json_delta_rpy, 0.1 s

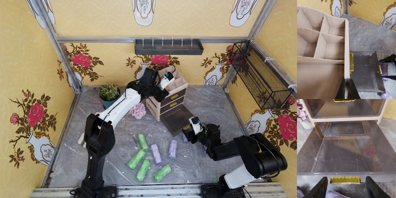R 329 -189 69, 77 46 -44, 51 -86 0, 61. L 439 -55 260, 40 -69 -60, -86 -51 0, 8. Camera -140 63 885, 65 -2 -76, -2 -100 1

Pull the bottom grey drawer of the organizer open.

{"right": {"position": {"x": -1.1, "y": -0.8, "z": -0.6}, "rotation": {"roll": -0.2, "pitch": 0.3, "yaw": 0.0}, "grip": 0.68}, "left": {"grip": 0.00}}
